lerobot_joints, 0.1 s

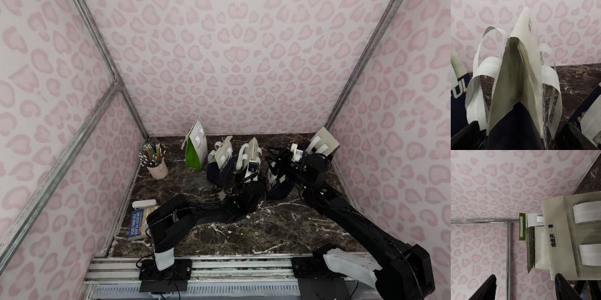R joints 23 64 46 13 -15 85, 345 -108 314, 78 62 -9, -5 -9 -99, 53. L joints -61 104 60 29 -51 -12, 345 -52 195, 97 -16 -18, -16 -99 0, 79. Camera -110 57 893, 64 0 -77, -1 -100 -1
{"right_j1.pos": 22.5, "right_j2.pos": 63.7, "right_j3.pos": 45.9, "right_j4.pos": 12.9, "right_j5.pos": -15.1, "right_j6.pos": 85.4, "right_grip.pos": 59, "left_j1.pos": -61.4, "left_j2.pos": 104.4, "left_j3.pos": 59.8, "left_j4.pos": 29.1, "left_j5.pos": -50.9, "left_j6.pos": -11.9, "left_grip.pos": 88}

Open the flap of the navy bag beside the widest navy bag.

{"right_j1.pos": 22.5, "right_j2.pos": 63.7, "right_j3.pos": 45.9, "right_j4.pos": 12.8, "right_j5.pos": -15.1, "right_j6.pos": 85.4, "right_grip.pos": 60, "left_j1.pos": -60.5, "left_j2.pos": 104.6, "left_j3.pos": 59.8, "left_j4.pos": 29.4, "left_j5.pos": -49.6, "left_j6.pos": -10.5, "left_grip.pos": 76}
